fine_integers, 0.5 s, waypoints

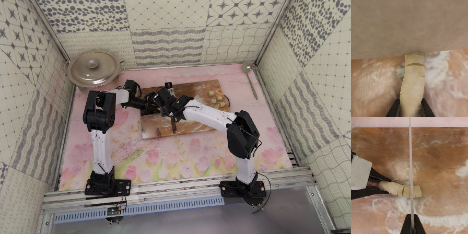R 352 31 135, 62 7 -78, 16 -99 3, 3. L 398 97 35, 0 -88 -48, -100 0 0, 23. Camera -185 20 944, 51 -1 -86, 1 -100 2
35160,3137,13517,-29315,-2531,-10356,310,39789,9736,3490,15638,-15617,9271,2312

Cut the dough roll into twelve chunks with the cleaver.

35170,3131,12221,-29241,-2479,-10431,0,39802,9759,3466,15702,-15650,9246,2236
